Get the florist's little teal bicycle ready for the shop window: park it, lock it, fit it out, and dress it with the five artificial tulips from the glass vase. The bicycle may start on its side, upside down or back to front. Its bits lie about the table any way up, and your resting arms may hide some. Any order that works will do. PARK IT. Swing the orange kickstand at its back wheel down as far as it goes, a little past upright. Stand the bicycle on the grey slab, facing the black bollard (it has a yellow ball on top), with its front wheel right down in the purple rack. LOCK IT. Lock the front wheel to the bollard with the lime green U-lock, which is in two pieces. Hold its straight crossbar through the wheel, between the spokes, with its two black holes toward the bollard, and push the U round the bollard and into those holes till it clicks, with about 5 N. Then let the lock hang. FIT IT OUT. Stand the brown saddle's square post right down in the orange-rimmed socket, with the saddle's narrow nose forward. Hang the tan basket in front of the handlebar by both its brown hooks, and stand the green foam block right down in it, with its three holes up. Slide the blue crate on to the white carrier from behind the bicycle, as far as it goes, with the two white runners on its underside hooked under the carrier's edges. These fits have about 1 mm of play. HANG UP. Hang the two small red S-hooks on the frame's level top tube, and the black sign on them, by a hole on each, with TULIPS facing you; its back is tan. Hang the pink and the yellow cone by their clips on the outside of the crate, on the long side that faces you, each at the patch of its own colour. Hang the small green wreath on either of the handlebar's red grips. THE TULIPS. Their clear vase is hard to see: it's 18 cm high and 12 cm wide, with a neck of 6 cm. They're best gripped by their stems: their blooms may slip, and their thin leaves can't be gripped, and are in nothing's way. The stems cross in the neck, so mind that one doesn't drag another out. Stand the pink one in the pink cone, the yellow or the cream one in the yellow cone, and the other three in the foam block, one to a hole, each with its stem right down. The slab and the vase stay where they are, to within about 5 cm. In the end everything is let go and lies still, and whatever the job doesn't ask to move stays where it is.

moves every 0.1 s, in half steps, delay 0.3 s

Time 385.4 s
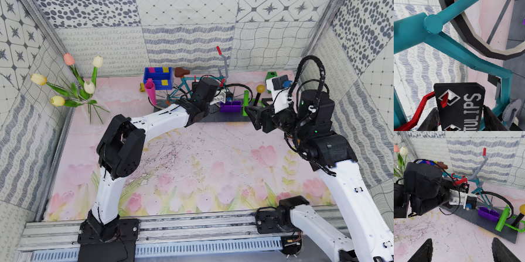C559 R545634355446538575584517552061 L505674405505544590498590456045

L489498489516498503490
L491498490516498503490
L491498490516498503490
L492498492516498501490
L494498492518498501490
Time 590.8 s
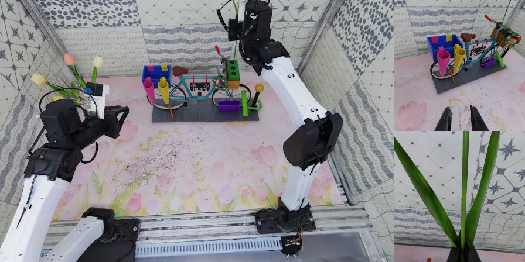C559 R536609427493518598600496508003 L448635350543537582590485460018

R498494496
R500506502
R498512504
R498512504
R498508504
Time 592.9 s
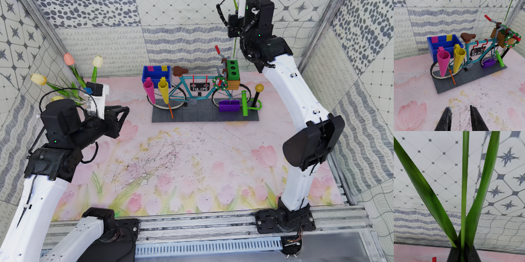C559 R535604424491518598599497510003 L448635350543537582590485460018

R506508506
R506506506
R506506506
R504504504
hold
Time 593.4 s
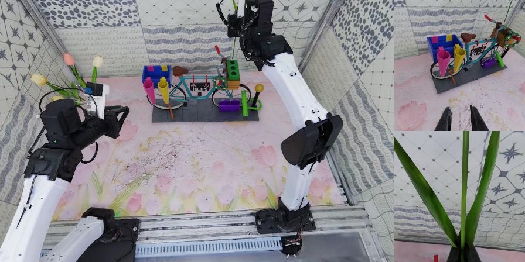C559 R535605425490521597599498510003 L448635350543537582590485460018

hold
hold
hold
hold
hold
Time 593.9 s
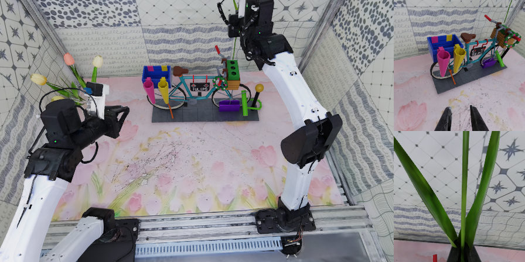C559 R535606425490522597599499510003 L448635350543537582590485460018

R500504500
R500506500
R502510500
R502516498500500502498
R502520496
R502516492
R505504488506500502498
R505490484510500505498
R507476480512500505498
R507470480514500505498
R507470480514500505498
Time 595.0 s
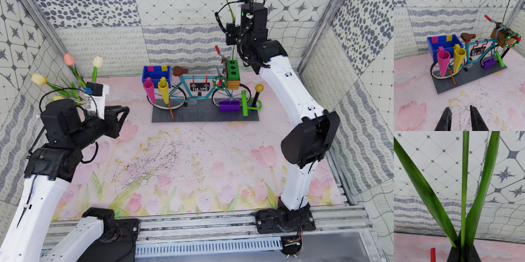C559 R534616427490528596599498511003 L448635350543537582590485460018

R505476482512500505498
R505480482510500505498
R505480482510500503498
R505478484510500503498
R505474486510500503498
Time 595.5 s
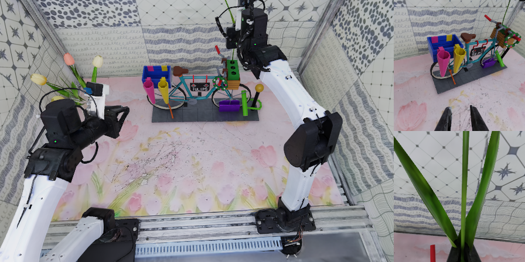C559 R535618426490526596599499511003 L448635350543537582590485460018

R503470486510500503498
R503470486510500503498
R505470486510500503498
R505472488508500502498
R503476490506500502498
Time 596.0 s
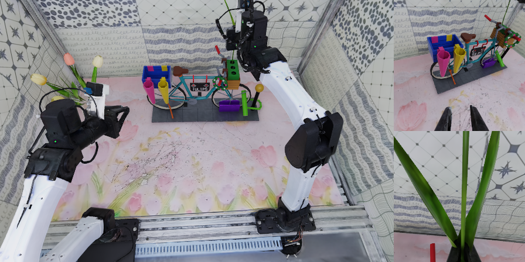C559 R535619425490526596599499511003 L448635350543537582590485460018

R500486494
hold
R500508500
R500510502
R498510500
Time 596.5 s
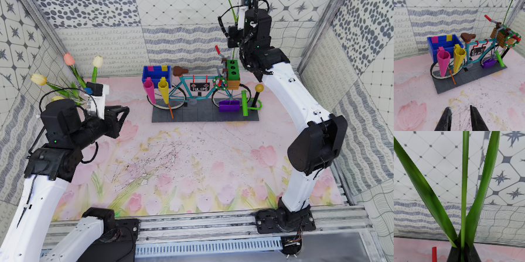C559 R535614424489521597599500511003 L448635350543537582590485460018

R498510500
R500510502
R500510502
R500510502
R498508500
R500508502
R500506502
R500514500
R498522498
R498528498
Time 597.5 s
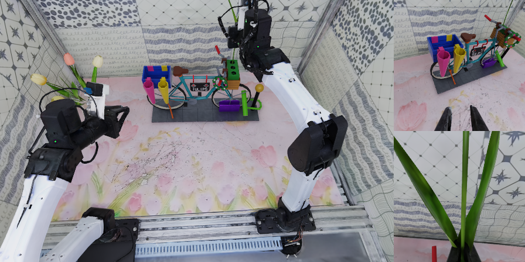C559 R536614423489521597599500511003 L448635350543537582590485460018

R500516496
R502494494510500503498
R502488492510500505498
R502492494508500502498
R500498494506500502498
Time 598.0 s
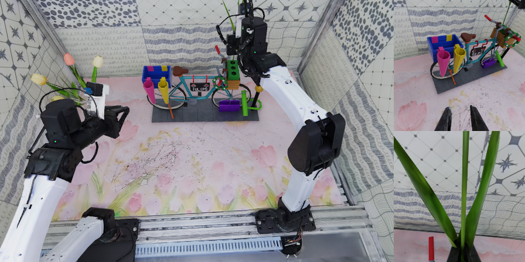C559 R535622424490526596599499511003 L448635350543537582590485460018

R500504494
R500508494
R500508496
R500508498
R498510500
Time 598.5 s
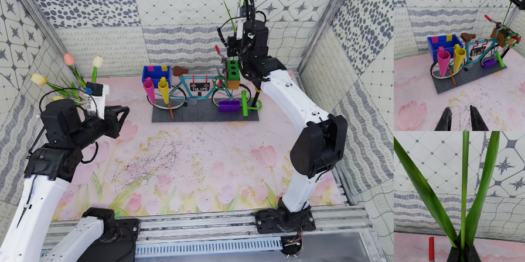C559 R536622423489522597599500511003 L448635350543537582590485460018

R498510500
R498510500
R498510500
R498508498
R498510500
R498508500
R498508500
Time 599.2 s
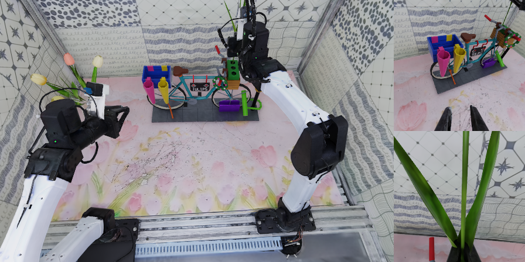C559 R536622422489521597599500511003 L448635350543537582590485460018

R498508500
R500508500
R500508500
R498508500498500498520
R498508500498500498520
R500506500498500500515
R500488502
R500482502506502502500
R500482502506502502500
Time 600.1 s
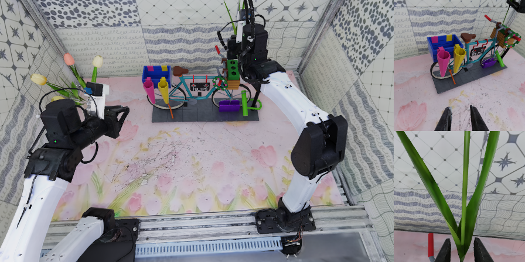C559 R536625422489524597599500511022 L448635350543537582590485460018

R500480494506502502500
R501478484506500502500
R503478476
R506476466
R508468460506500502500
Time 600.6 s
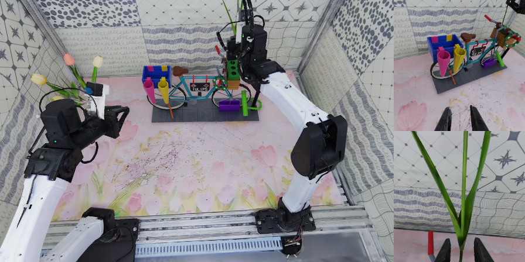C559 R536625422490524596599499511022 L448635350543537582590485460018

R510460460508502502500
R510462464508502504500
R510472468506502502500
R508480470
R507482472
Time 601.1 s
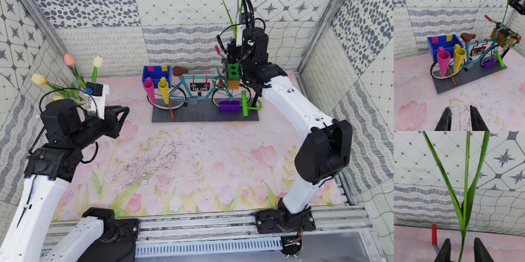C559 R536624417490524596599499511022 L448635350543537582590485460018

R507478472
R507476476
R507478480
R507484484
R507488488
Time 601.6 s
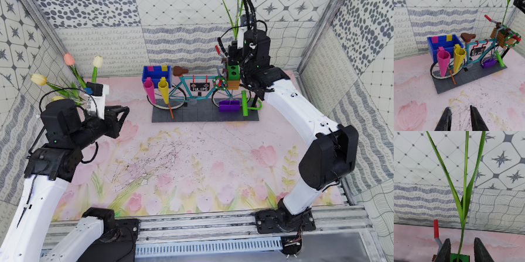C559 R536623414490524597599499511022 L448635350543537582590485460018

R507488488
R507486488
R505486490
R504486494
R502494498
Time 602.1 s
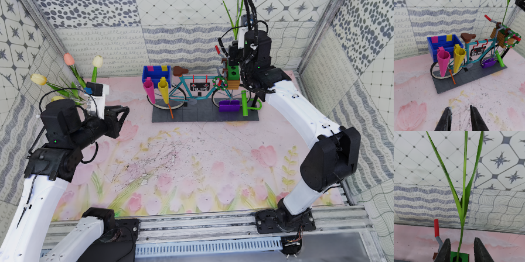C559 R536623412490523597599499511022 L448635350543537582590485460018

hold
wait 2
R503510472496492502500 L487508515502494506500
R507518444494486504500 L472516533501486514500
R510520420492480506500 L460524546503480520500
R505502438496482506500 L466518538505482518500
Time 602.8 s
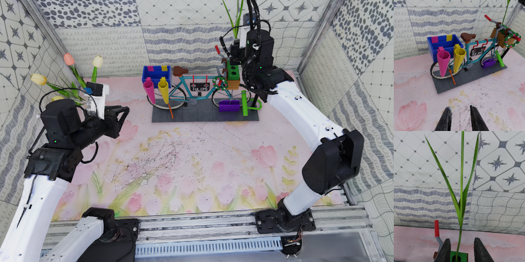C559 R537621411490522597599500510022 L448635350543537582590485460018

R503502438494480506500 L464520540505482520508
R503518436490478505500 L460520544507480522508
R508540422484476503500 L453516552509478524505
R505532440486480501500 L462516540507482520500
R503526440488480503500 L460516540507480522505
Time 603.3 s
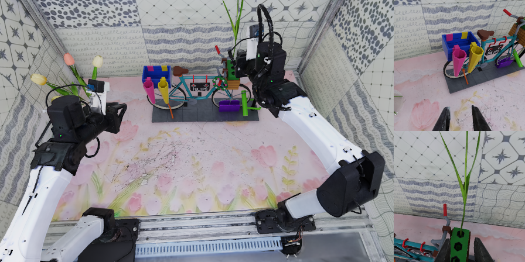C559 R539622397480524595598503519022 L443639357532540586595493468024

R503528436486478503500 L458514542509480522500
R506542420482476503500 L453516552509476526500
R503532438486480501500 L462516542505480520500
R501530436486478503500 L460514542507480522500
R501536432484476503500 L458510542509478522500
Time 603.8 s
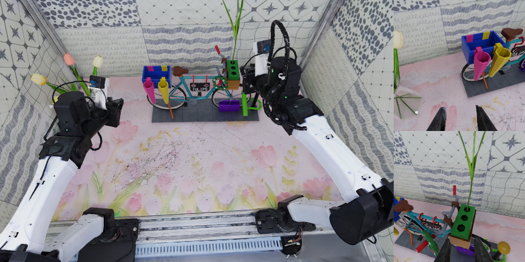C559 R541626383469528591595507530022 L437643365517540590598505479031

R506546418480474503500 L451516550509476526500
R501536436484478501500 L460514538505480520500
R499532434486476501500 L458512538507480522500
R498538430484476501500 L456510542509478522500
R502548416480474501500 L449514549509476524500
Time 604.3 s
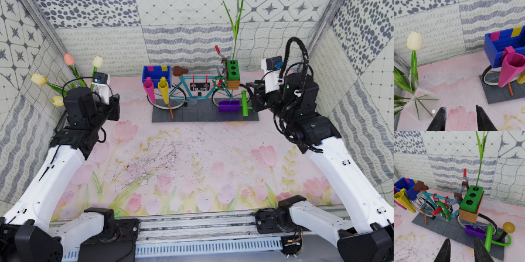C559 R544629369459532585591512540022 L430648374501540592598518491031

R499536432484476499500 L460514538505480520500
R494526460488482499500 L452514542507476524500
R491526484488486497500 L447512551511472529500
R492526496490490497500 L450514547509474526500
R494524500490494495500 L447516549507472526500
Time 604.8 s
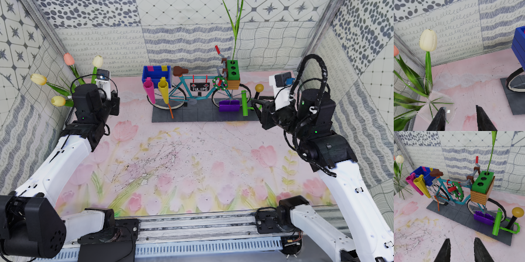C559 R546631356449534579586516548022 L424652382487537592596529502031

R496520502492496496500 L446502547511472527500
R496518502494496496500 L447496549513474527500
R498512502496496498500 L460486538511480521500
R498506500 L464474532513482517500
L468468530515484515500
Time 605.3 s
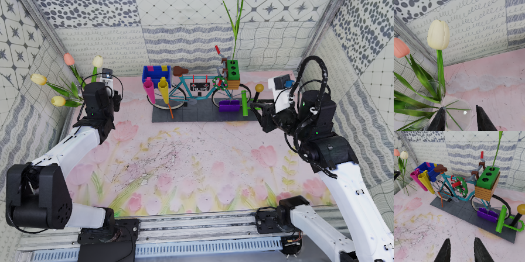C559 R545633355447536576584518551022 L416659391469533589589543515031

L468476532513484515500
L473488529509486514500
L477488523507488512500
L479484521507488510500
L479482521507488510500
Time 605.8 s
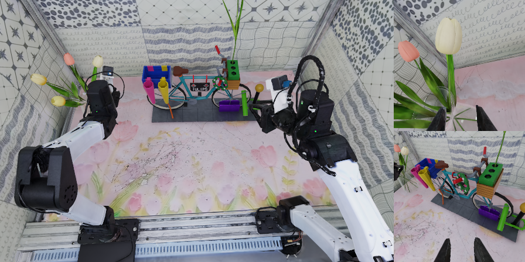C559 R544635355445538574583518552022 L411661397458526587583551524031

L481484521508488508500
L481490519506490508500
L485490513504492506500
L490488509504494504500
L492486508504496504500
